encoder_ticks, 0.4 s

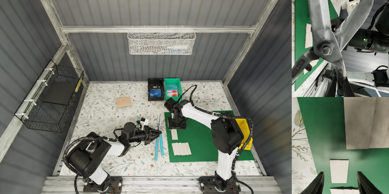R joints 33 113 82 -59 1 32, 304 -106 40, 0 -1 -100, 1 -100 1, 53. L joints -35 92 22 59 43 -93, 233 2 128, 20 -97 -16, 20 -12 97, 13. Camera -108 61 900, 61 2 -79, 0 -100 -2
2423,3334,2979,1382,2060,2417,53,1654,3098,2300,2718,2534,994,13

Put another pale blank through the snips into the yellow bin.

2426,3343,2986,1372,2059,2424,53,1654,3098,2300,2718,2534,994,0
